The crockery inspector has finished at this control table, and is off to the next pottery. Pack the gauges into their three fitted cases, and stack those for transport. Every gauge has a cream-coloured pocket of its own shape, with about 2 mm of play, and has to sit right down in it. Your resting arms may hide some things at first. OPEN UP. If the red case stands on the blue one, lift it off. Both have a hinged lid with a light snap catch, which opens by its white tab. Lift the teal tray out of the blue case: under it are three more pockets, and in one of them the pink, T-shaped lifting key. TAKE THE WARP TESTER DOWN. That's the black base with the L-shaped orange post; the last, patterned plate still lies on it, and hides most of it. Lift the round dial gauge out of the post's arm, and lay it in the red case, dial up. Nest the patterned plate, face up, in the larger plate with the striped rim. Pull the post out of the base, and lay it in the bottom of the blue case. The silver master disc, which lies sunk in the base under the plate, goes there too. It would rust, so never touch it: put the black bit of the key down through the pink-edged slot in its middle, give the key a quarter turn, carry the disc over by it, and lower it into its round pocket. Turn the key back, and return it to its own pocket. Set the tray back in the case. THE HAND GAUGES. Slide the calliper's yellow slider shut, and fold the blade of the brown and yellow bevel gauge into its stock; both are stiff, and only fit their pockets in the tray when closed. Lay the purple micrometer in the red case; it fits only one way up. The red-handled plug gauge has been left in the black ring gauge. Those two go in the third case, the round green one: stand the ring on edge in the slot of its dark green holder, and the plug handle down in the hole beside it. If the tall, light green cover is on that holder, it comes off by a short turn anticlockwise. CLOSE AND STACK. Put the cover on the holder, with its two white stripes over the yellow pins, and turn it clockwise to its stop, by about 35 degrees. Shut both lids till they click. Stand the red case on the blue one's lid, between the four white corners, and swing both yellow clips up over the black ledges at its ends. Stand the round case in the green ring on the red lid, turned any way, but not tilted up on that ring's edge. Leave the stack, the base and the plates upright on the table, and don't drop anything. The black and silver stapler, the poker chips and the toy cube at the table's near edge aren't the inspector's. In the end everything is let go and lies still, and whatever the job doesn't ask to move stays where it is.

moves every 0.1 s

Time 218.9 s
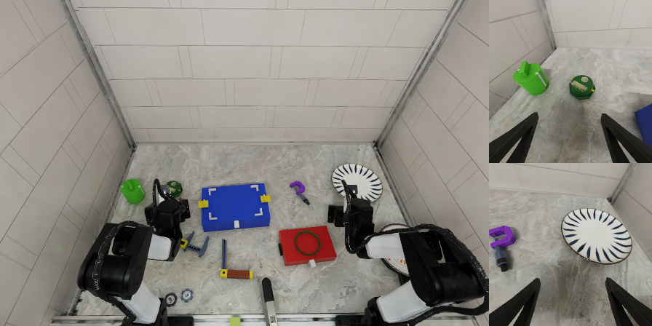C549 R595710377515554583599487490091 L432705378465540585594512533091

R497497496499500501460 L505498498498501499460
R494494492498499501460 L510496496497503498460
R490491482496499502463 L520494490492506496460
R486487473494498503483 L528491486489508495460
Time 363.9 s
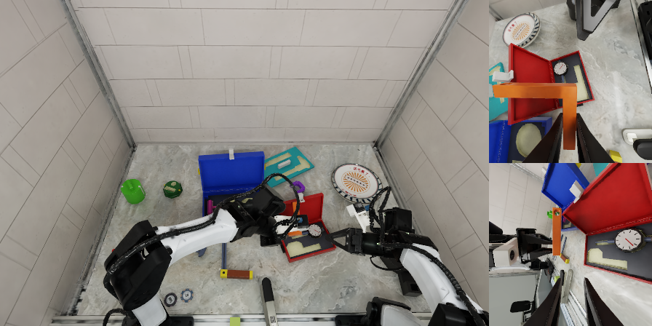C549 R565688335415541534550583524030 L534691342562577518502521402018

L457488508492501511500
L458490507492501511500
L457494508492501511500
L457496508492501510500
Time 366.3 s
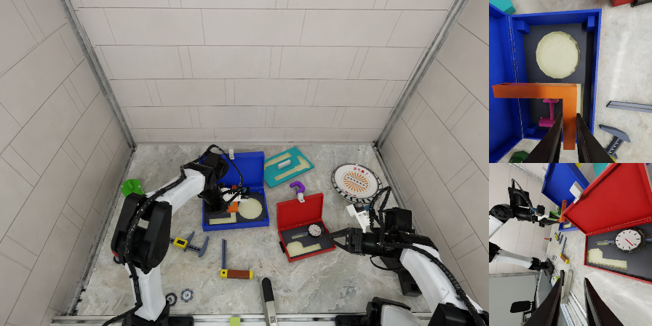C549 R565688335415541534550583524030 L486706371529595511509509401018

L490530488491499504500
L490530486491499504500
L490530486490499504500
L491528486490499504500
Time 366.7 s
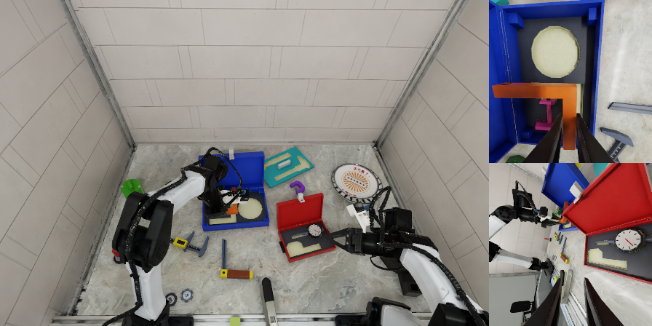C549 R565688335415541534550583524030 L485709370529595510509508401018

L492525487491499504500
L492523487491499504500
L491521487491499504500
L491521486491499504500
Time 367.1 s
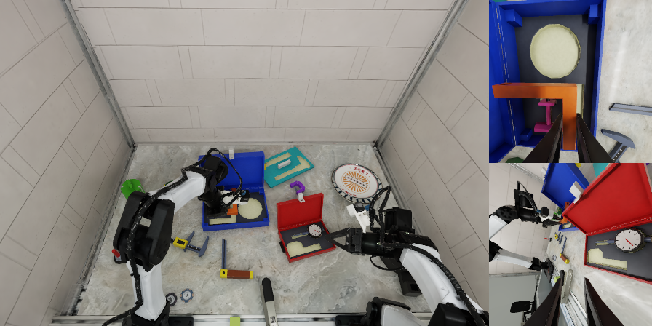C549 R565688335415541534550583524030 L485710370529595510509508401018

L492521486491499504500
L491521486491499504500
L492518487492499504500
L493511490494499503500
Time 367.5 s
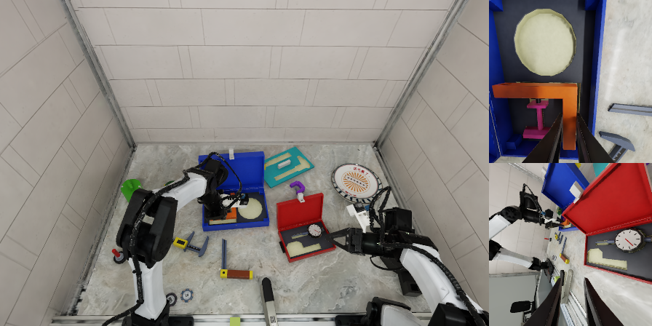C549 R565688335415541534550583524030 L484715368527596505510503401018

L496504494497499502500
L498500497
L499500498
hold
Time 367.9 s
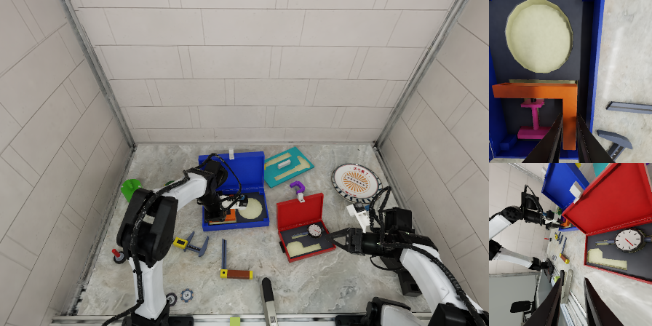C549 R565688335415541534550583524030 L483715367525597503510501401018

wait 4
L501502499
L501504498
L501504499
L502501502
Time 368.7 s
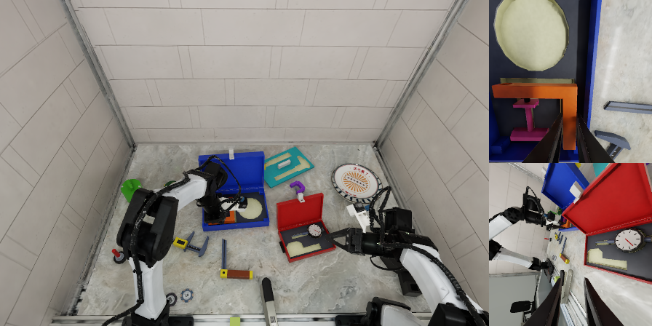C549 R565688335415541534550583524030 L482716366525597502510499401018

L502500503502501499490
L502500502
L502500502501501499504
L502500502
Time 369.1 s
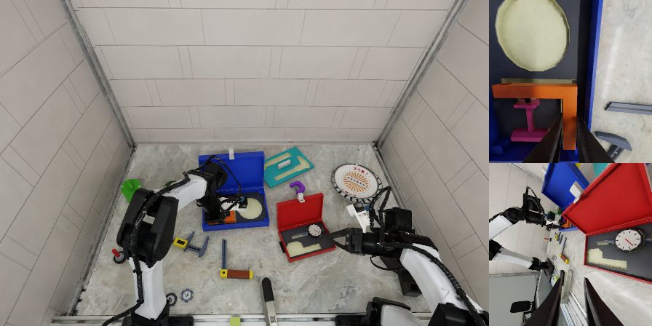C549 R565688335415541534550583524030 L483717366525597502510500401018

L502499502501501499490
L502500502
L502500501501500499504
L502499501
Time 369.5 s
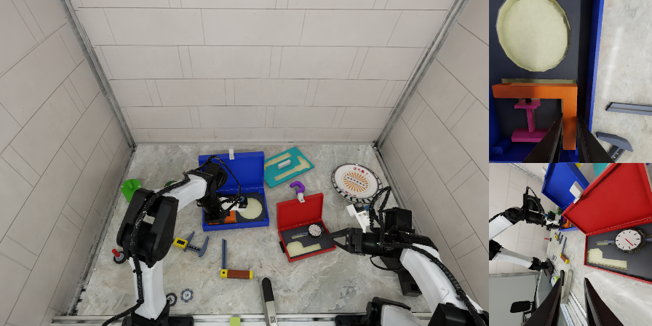C549 R565688335415541534550583524030 L483717366525597503510500401018

L501499501500500499490
hold
L501499500500500499504
hold
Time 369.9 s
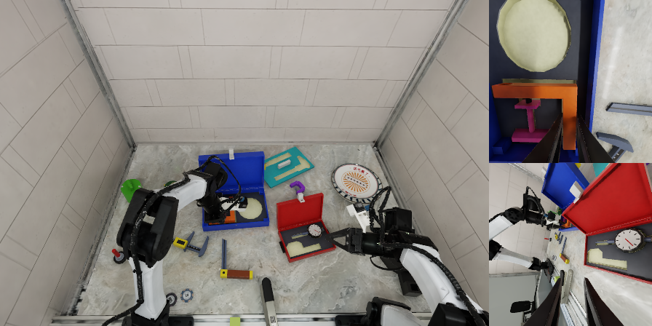C549 R565688335415541534550583524030 L483717366525597503510501401018

L501499500500500499490
hold
L501499500500500500504
L501499501
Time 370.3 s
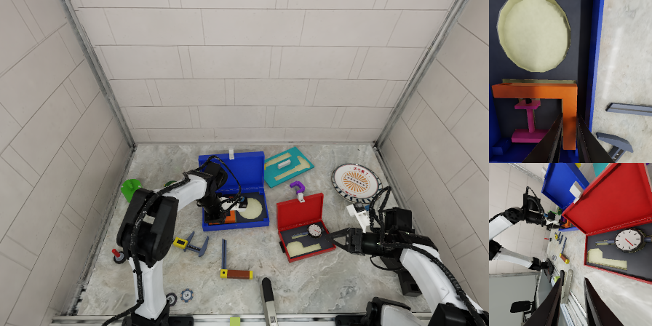C549 R565688335415541534550583524030 L483717366525597503510500401018

L502498501501501500490
L502499501
L502499501501501500504
L502499501
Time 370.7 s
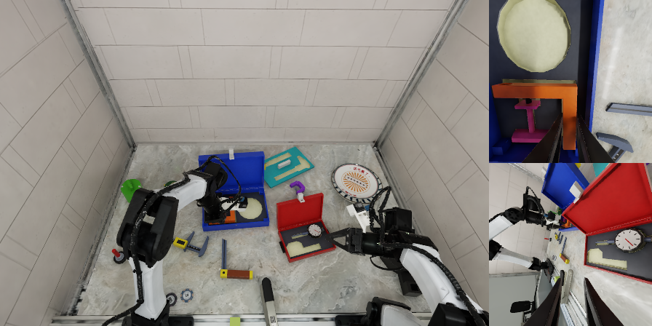C549 R565688335415541534550583524030 L483717366525597503510500401018

L501498502501500500490
L501499502
L501499502500500500504
L501499501
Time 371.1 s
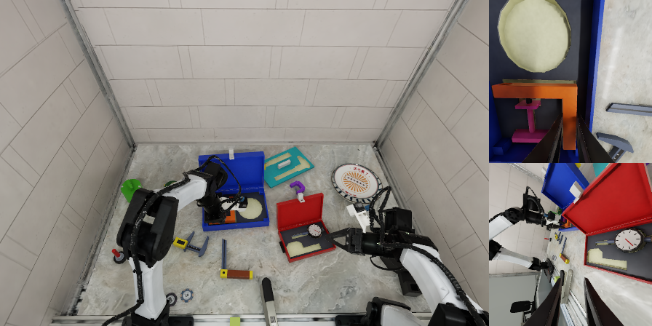C549 R565688335415541534550583524030 L483717367525597503510501401018

L501499501500500500490
L501499501
L500499501500500500504
L500499502
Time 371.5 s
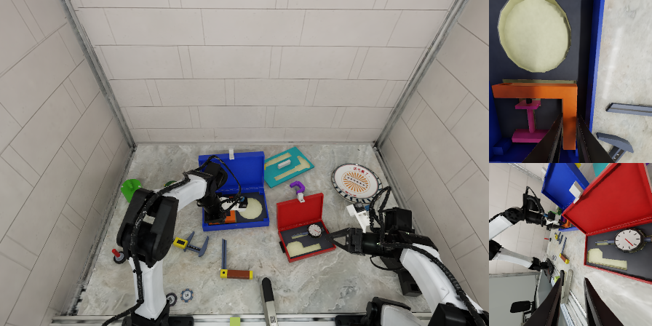C549 R565688335415541534550583524030 L483717367525597503510501401018

L500499502500500500490
hold
L500500500500500500504
hold
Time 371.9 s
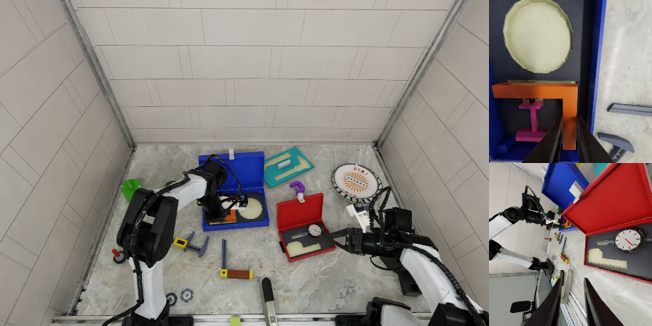C549 R565688335415541534550583524030 L483716367526597504510501401018

L500501498499500500490
hold
L500501498499500500504
hold
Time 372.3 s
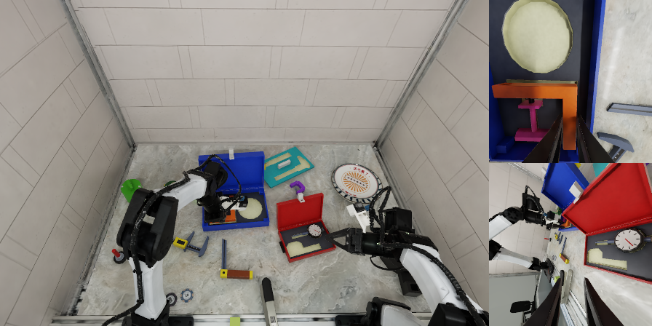C549 R565688335415541534550583524030 L483716367526597504510501401018

L500501499500500500490
hold
L500501499500500500504
L501502498
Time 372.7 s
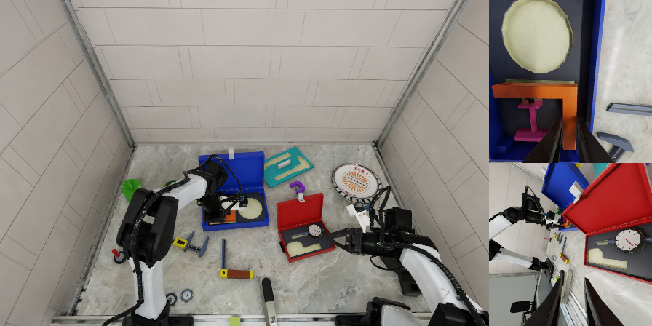C549 R565688335415541534550583524030 L483716367526597504510501401018

L501504499500501499490
L501506500
L500509499500500500504
L500511498
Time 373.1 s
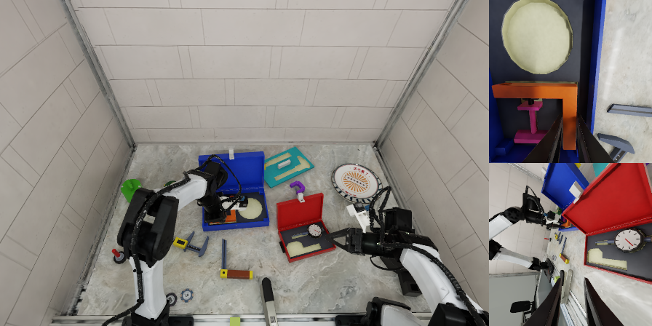C549 R565688335415541534550583524030 L483717367526596504510501401018

L499510497500500500490
L499508497
L499507498500500500504
L499506498
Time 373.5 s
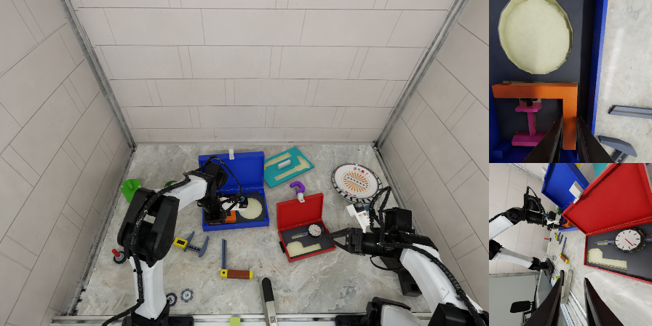C549 R565688335415541534550583524030 L483718367526596504510501401018

L499506498500500500490
L499506497
L499504498499500501504
L500502499
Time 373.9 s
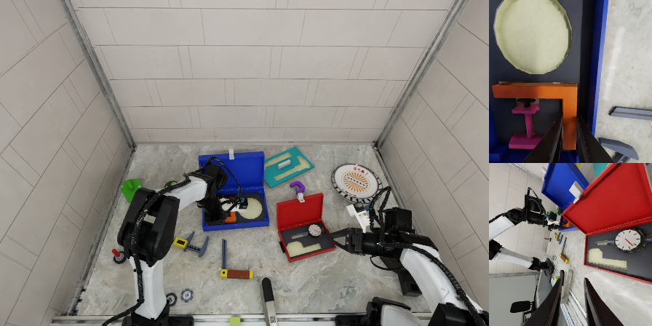C549 R565688335415541534550583524030 L483719367526596504510501401018

L499502499499500501490
hold
L499500499500500500504
L499500499500500500514
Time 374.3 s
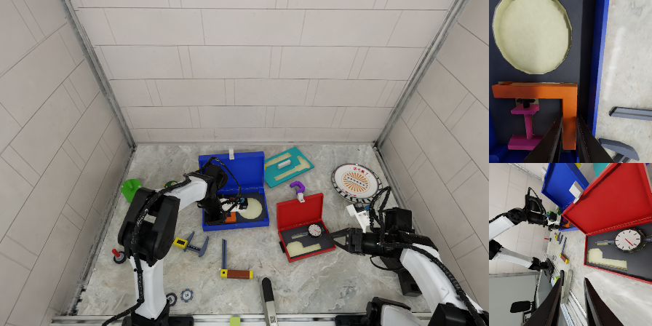C549 R565688335415541534550583524030 L483719367526596504510501401019

L499500499500500500509
L500500499500500500505
hold
hold
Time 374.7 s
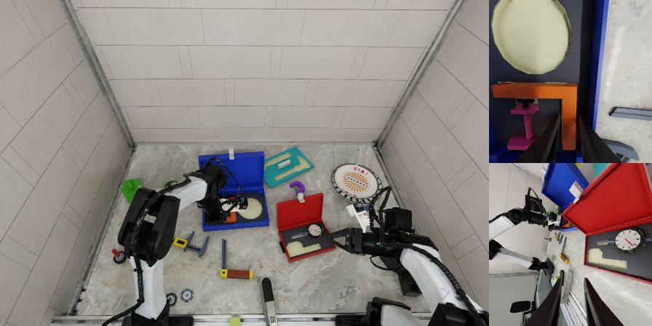C549 R565688335415541534550583524030 L483719367526596504510501401027

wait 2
L497492497499500501500
L495483494497501501500
L493470492497501502500
L493456492497501501500
L495461507501501501527
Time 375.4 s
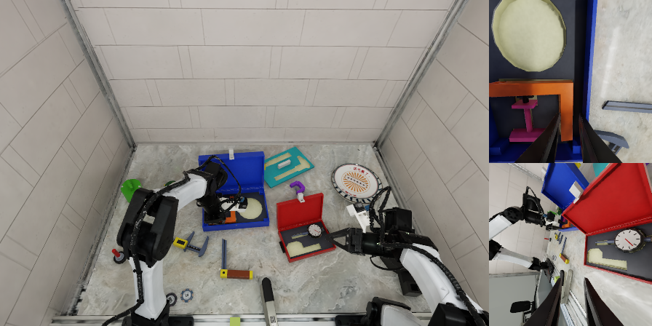C549 R565688335415541534550583524030 L483716365525597501510498400027

L497470520504501500527
L498483528506501500515
L498492528506501501500
L498498523504500501500
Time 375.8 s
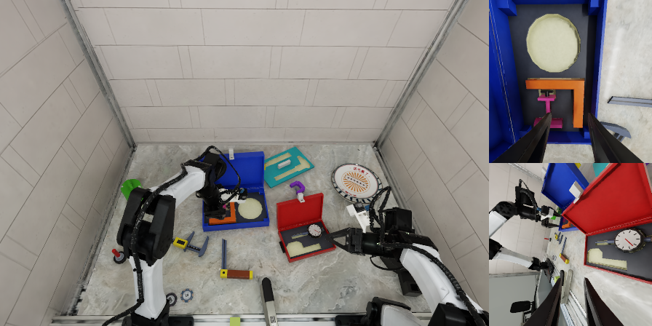C549 R565688335415541534550583524030 L483710371526597504509502400053

L498499522504500501500
L498496523505500501500
L498495524505500501500
L498495523505500501500
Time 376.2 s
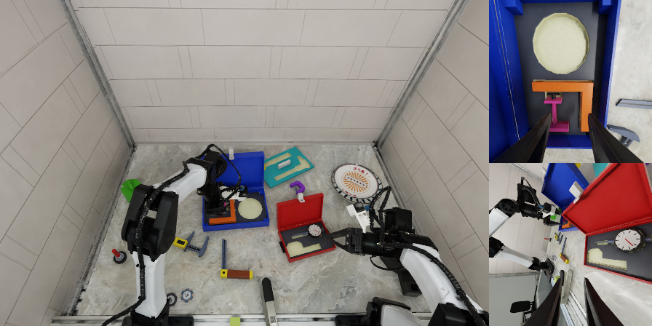C549 R565688335415541534550583524030 L483711375526596505509502400053

L497495522505499501500
L497496520504499501500
L497495520505499502500
L497495519505500502500
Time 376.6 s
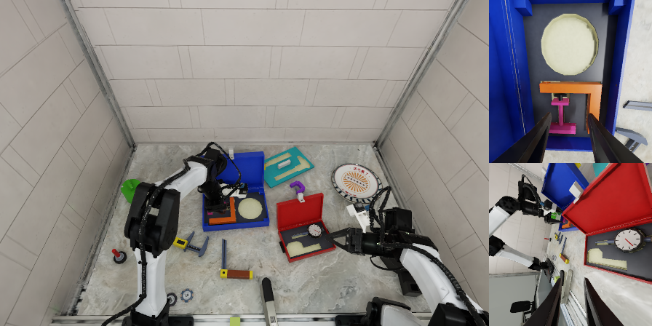C549 R565688335415541534550583524030 L483711378526596506509503400053

L497495515504500502500
L497494514504500501500
L496494512504500501500
L496494512504500501500
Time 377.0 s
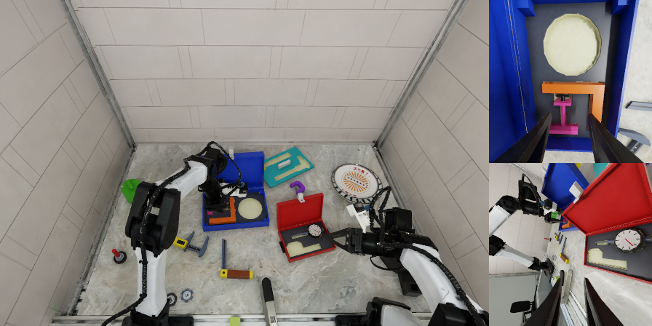C549 R565688335415541534550583524030 L483712379526596506509504400053

L497494511503499501500
L497494511503499501500
L497495509503499501500
L497498505
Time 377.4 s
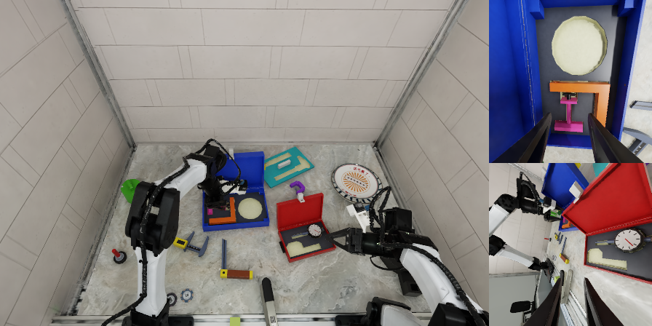C549 R565688335415541534550583524030 L483710381526596509510506401053

L498500502
hold
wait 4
L504506502501500500500
L506511505
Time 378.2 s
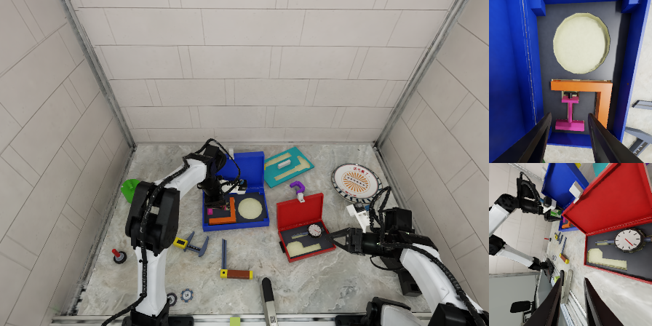C549 R565688335415541534550583524030 L482711382525596509510507401053

L507515506502500500500
L506512504
L505510502
L505510498
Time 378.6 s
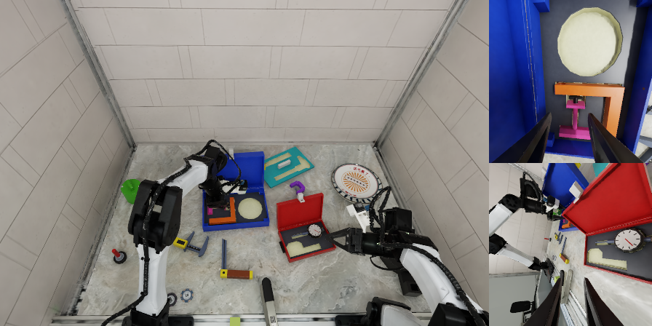C549 R565688335415541534550583524030 L483713384525596512510509401053

L504513495
L504516492498500500500
L504517490497500500500
L505517491496500501500
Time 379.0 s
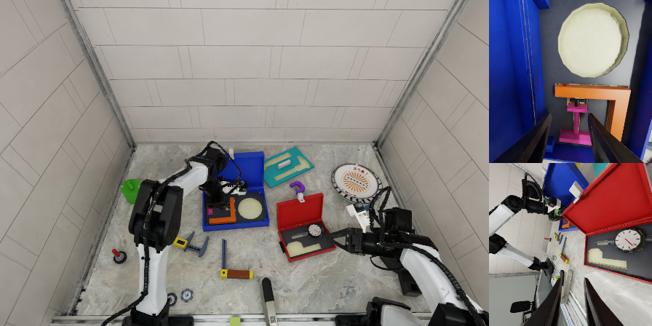C549 R565688335415541534550583524030 L483716384525596512510510401053

L505514491497500500500
L505511491
L504507492
L504506492
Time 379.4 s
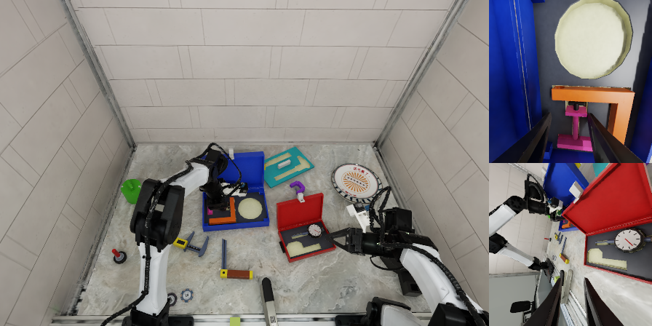C549 R565688335415541534550583524030 L483717384525596511510509401053

L504505492
L504505492
L503504492
L503501495
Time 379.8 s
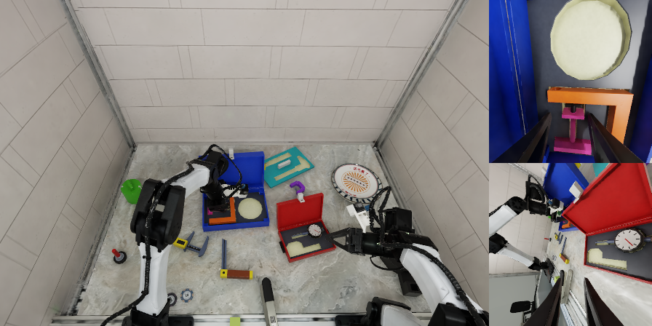C549 R565688335415541534550583524030 L483718383525596510510508401053

L502501496
L500495494498500500500
L497490493
L496484494
L495479495499500500500
L496479497
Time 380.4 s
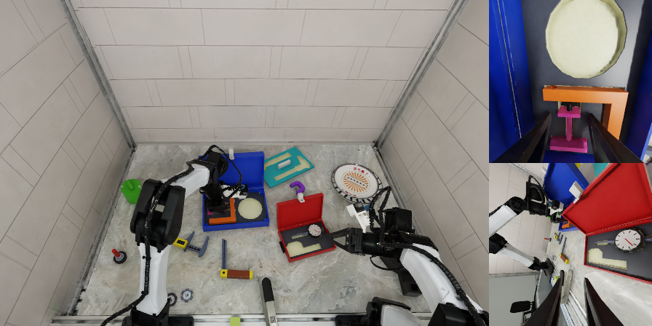C549 R565688335415541534550583524030 L483719381524597508511505401053

L497479500
L498479504503500499500
L498479506504500499500
L499479506504500498500
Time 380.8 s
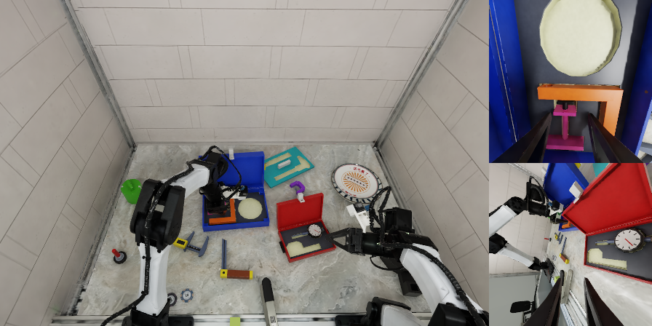C549 R565688335415541534550583524030 L482718380523597506511504401053

L499478506504500498500
L500480506504501499500
L501486505503501499500
L500496502
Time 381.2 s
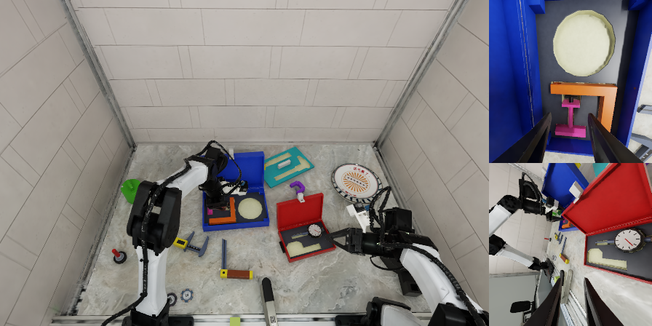C549 R565688335415541534550583524030 L483712382525596510510508401053

L499503499
L499504499
L499504499
L499504500
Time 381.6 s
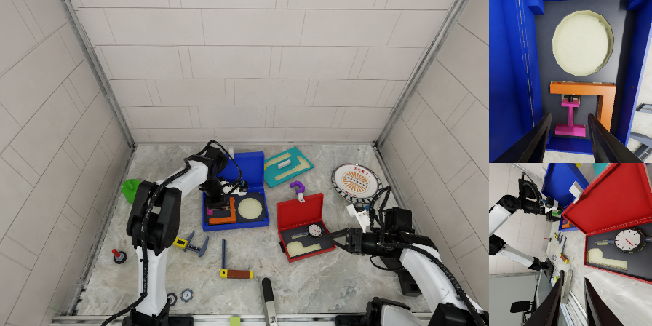C549 R565688335415541534550583524030 L483712382525596510510508401053

L499504500
L499503500
L499503500
L500504500
L500503500
L500503499
L500503499
L500503499
L500503499
L500503499
L500503499
L500503500
L502507501
L504510502
L504508502
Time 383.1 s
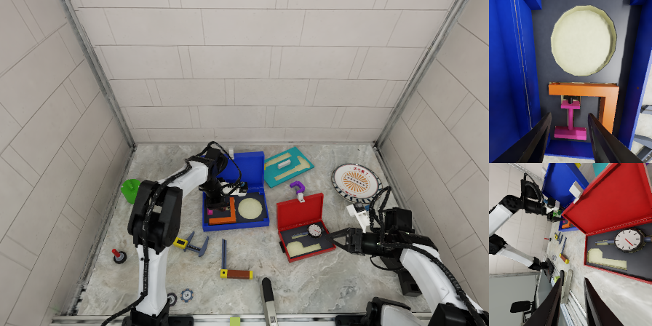C549 R565688335415541534550583524030 L483714382524597509510507401053

L505507501
L506506500
L506507499
L504510497
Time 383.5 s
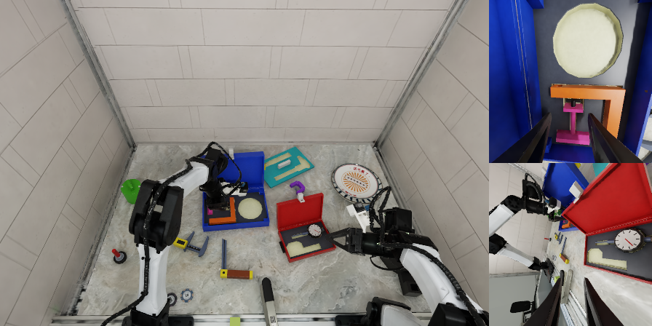C549 R565688335415541534550583524030 L483716383525596510510508401053

L504512496
L504511496
L505508497
L505505497
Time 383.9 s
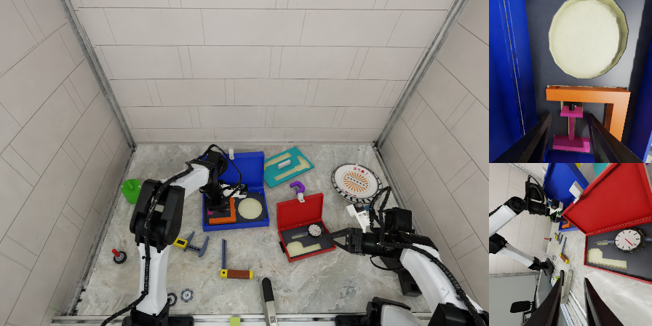C549 R565688335415541534550583524030 L483718383525596510510508401053

L505503497
L504502496
L504502496
L504502496
